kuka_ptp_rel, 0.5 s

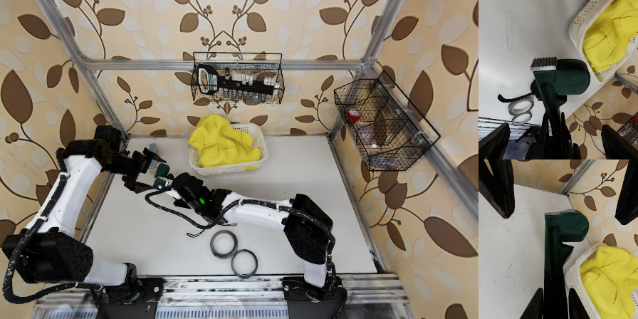R joints 63 107 80 -3 21 -28, 293 152 212, 68 57 -47, 72 -39 57, 24. L joints 2 83 85 -75 32 -58, 308 225 255, 30 -52 -80, 73 -41 54, 91. Camera -125 -55 859, 63 0 -77, -1 -100 0

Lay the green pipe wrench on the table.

R: PTP_REL {A1 -0.01, A2 0.20, A3 -0.10, A4 0.10, A5 -0.03, A6 -0.02}
R: GRIP(0.0)
L: PTP_REL {A1 -0.05, A2 -0.06, A3 -0.06, A4 -0.03, A5 0.06, A6 -0.03}
L: GRIP(92.0)
